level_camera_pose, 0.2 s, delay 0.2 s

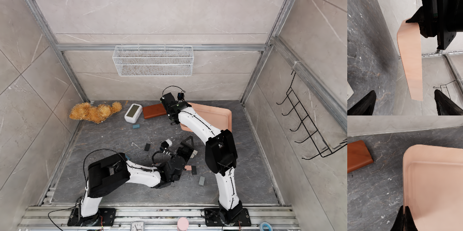R 52 698 595, 26 74 61, 96 -15 -22, 2. L 76 715 427, 40 9 91, 18 -98 2, 80. Camera 870, 0 76 65, 100 0 0
R513674399526574561596485478002 L519679357540509591518402502080

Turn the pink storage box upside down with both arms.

R513675399526575561596485477000 L529678358539504592507400501080
